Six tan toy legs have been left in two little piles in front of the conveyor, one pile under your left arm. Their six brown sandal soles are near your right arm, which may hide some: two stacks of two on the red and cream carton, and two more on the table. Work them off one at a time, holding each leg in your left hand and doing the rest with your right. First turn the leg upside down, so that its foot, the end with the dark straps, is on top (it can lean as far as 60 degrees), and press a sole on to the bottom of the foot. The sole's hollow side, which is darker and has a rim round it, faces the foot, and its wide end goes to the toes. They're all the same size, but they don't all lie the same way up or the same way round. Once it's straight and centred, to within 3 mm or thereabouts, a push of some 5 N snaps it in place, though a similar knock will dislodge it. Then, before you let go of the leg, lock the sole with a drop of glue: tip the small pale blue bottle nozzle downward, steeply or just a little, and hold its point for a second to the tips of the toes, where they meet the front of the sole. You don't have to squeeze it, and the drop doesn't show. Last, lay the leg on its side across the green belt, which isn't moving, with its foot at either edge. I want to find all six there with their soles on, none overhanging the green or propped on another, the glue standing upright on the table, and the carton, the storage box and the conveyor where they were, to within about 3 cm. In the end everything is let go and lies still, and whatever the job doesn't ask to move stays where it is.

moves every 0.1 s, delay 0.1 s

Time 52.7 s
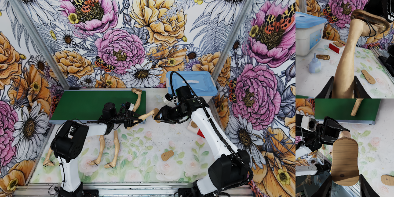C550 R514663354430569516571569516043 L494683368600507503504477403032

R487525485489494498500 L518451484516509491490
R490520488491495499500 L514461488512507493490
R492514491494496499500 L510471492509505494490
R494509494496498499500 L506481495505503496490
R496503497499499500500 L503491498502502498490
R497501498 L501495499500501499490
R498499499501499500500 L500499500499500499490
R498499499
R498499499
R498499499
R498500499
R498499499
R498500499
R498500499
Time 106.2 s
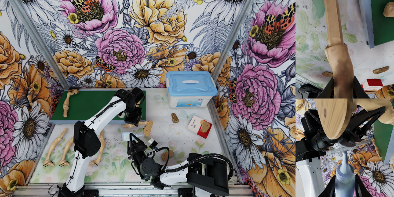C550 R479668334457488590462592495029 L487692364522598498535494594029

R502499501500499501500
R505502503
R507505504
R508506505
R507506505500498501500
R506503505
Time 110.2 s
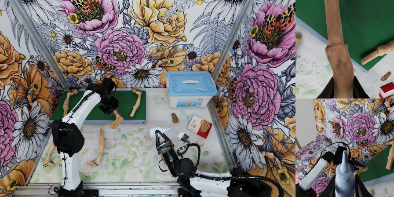C550 R514657336460468586533582546029 L447688384515597519571476566029

R517510529514526452500 L427503552521526519490
R509518533509519450500 L427506552520526521490
R501525538505514449500 L427510553519525523490
R494535546498506452500 L427518553516524525490
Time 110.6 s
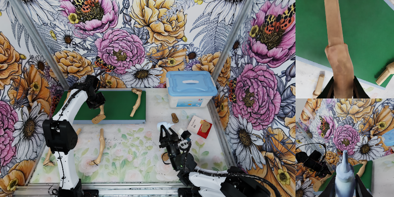C550 R522661346471473592576551539029 L424688397507594533587478545029

R488544550493499456500 L427524554513523527490
R488551553488494464500 L428530552510520527490
R488555554485491471500 L429528551510518526490
R489554556486491478500 L440521547510513521490
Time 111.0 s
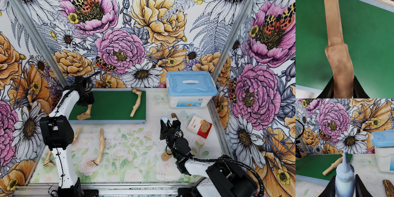C550 R524678365468498595594515532029 L399699409493591540597498523029

R491551558488493483500 L450515542511509517490
R494549558492495487500 L468513535510506512490
R497546558495497489500 L481514528508504509490
R499541548499499492500 L490516522506502506490
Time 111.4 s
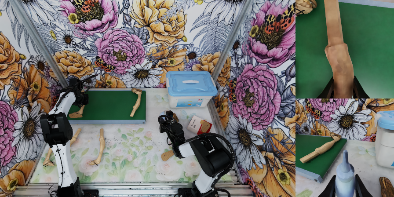C550 R523695381466517593594506533029 L388704414486589544598507517029

R500535540501499494500 L493520517504501504490
R498523526504499497500 L494520513503500503490
R497514518505500499500 L495520510502500503490
R496508512506500500500 L495516510502500503490
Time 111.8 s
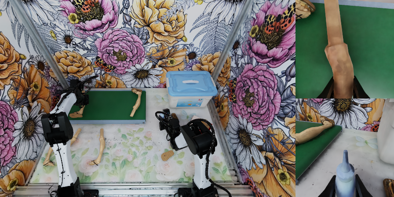C550 R525710392468525591594501533029 L387707416485588545598509516029

R496506510505500501500 L495512511503500503490
R497505508505500501500 L494510511503500502490
R497503507504500501500 L495509511503500502490
R497499507504500501500 L495509510503500502490
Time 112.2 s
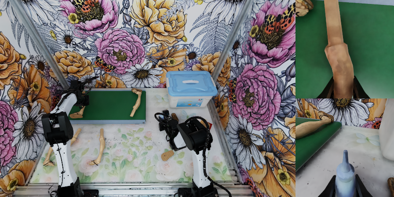C550 R524714393467524591594501533029 L387708416485588545598509515029

R497499506503500500500 L495510510503500502490
R498499506503500500500 L496508509502500502490
R498499505503500500500 L497506506
R498499505503500500500 L497501504
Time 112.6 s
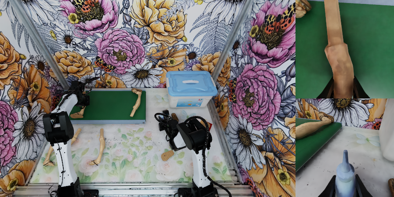C550 R524714393467524591594501533029 L386711418484587546598510515029

R498499505503500500500 L498497503
R498499505 L498498502
R499499503 L499498502
L499498502
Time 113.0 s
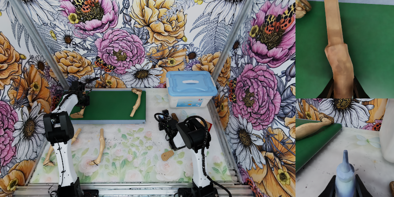C550 R524714394467523592594500534029 L386711418484587546598511515029

L499498501
L499498501
L500498501
L499498501
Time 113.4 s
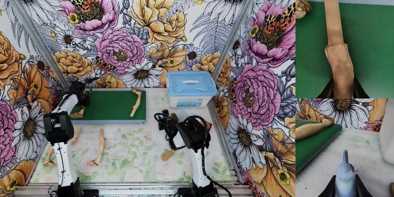C550 R524714395467522592594500534029 L386711419483587547598511515029

hold
hold
hold
L501499500
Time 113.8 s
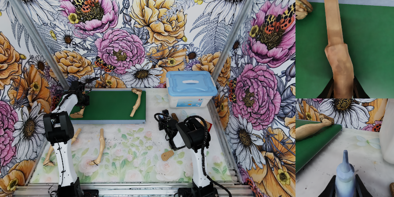C550 R524714395467522592594500534029 L385711419483587547598511515029

L502499500
R500500500500500500526 L502499500500500500530
R500500500500500500526 L502499500500500500530
R500500500500500500515 L501499500500500500525
L502501498
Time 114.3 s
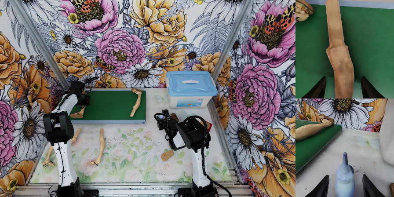C550 R523713395467521592594500534053 L385710419483586548598511516057

L502502497
L502502497
R501498496500500501500 L501498495
R502495492501500501500 L501494492
R506496479498500502500 L502483488
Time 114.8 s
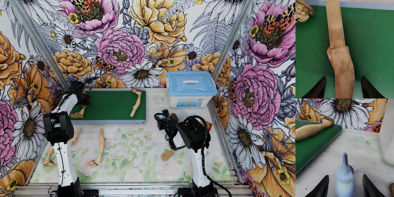C550 R524713395467521592594500534054 L385710420483586548598511516058

R510498467495500504500 L504471483498499499500
R509498457487501509500 L507458479501499499500
R507494455481502514500 L509447478506499499500
R502496453472504519500 L518454466508499497500
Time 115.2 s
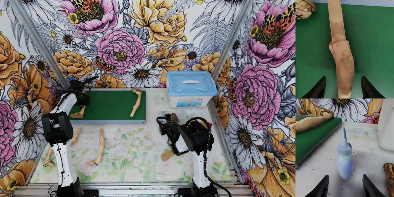C550 R527715385468528590594505532054 L386706416483587546598511516058

R500506450464506521500 L527468456507500496500
R497516446457508521500 L537486442505501494500
R498525441452510519500 L541497436504501493500
R500530436448514517500 L542501430503500492500
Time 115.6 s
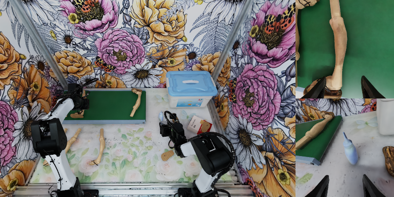C550 R527708373465545582592535520054 L395700396486587547599508515058

R502529434447517516500 L542500431504500492500
R502523433447522514505 L541499432504499492500
R504519430446527511505 L541501431504499492500
R505516425446532507500 L540503430503498492500
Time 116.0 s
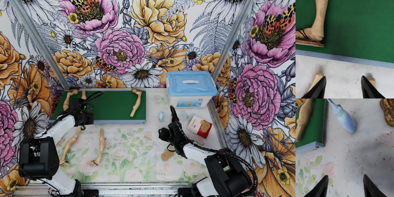C550 R525711360466568565586551491057 L407702374491588547599503514058

R508514422446537503500 L538506429502497491500
R511511419449541496500 L537508429501495492500
R514508419452544490500 L534510427500494492500
R515506425459540484505 L530512430499496494500
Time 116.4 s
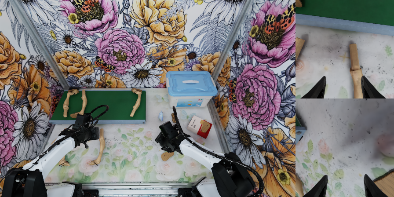C550 R520711342475590536573542446058 L421703351499586550599495511058

R517506431464536479505 L524513434498497495500
R518505445474526480500 L516512450497499498500
R518501459482517482500 L509511463497499499500
R520500472488511486500 L499510478497498501500
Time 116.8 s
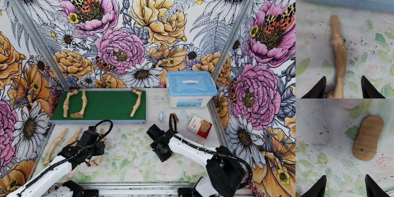C550 R517712326493599510557513419062 L433704333507585552599488506058

R520499481492507489500 L494510486497497502500
R519499485495505491500 L492508491497497502500
R517499487496503492500 L493508492497497502500
R516499488496502492500 L494508492497498502500
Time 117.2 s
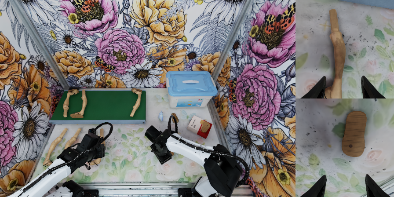C550 R518712324496600507553508415062 L433705331507585552599488507058

R516498488496501493500 L494507492497498502500
R514498489496501493500 L495506493498499502500
R511498492497500495500 L497503496
R507498494498500497500 L499501498
